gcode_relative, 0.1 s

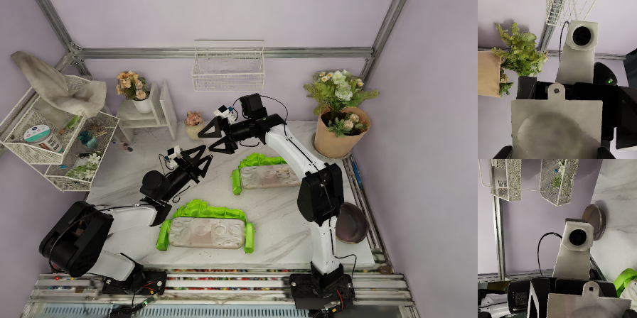R 370 69 297, -17 95 -25, 17 -23 -96, 87. L 341 76 270, 69 -69 23, -8 25 96, 53. Camera -139 -46 894, 59 2 -81, 2 -100 -1

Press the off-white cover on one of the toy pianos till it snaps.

T1 G91 G1 X0.0 Y0.0 Z0.0 A-0.1 B-0.1 C-0.3 S87.6
T2 G91 G1 X0.4 Y0.1 Z-0.5 A0.0 B0.0 C0.0 S37.8
